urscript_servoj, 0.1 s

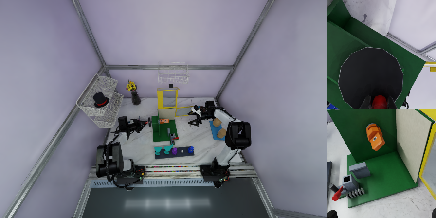R joints 1 102 73 -49 -64 -67, 349 -145 173, 8 90 -42, 98 -16 -15, 92. L joints 10 78 32 7 59 -84, 327 214 149, 55 -78 -31, 54 4 84, 16. Camera -126 80 892, 62 -2 -78, -2 -100 1
servoj([0.0103, 1.7747, 1.2815, -0.8486, -1.1248, -1.1616]) # right
rq_move(7) # right
servoj([0.1756, 1.3599, 0.5672, 0.1306, 1.0243, -1.4581]) # left
rq_move(212) # left

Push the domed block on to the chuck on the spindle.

servoj([-0.0419, 1.7512, 1.3888, -1.1255, -0.9848, -1.2889]) # right
rq_move(5) # right
servoj([0.1806, 1.3332, 0.5343, 0.1038, 1.0372, -1.4482]) # left
rq_move(254) # left
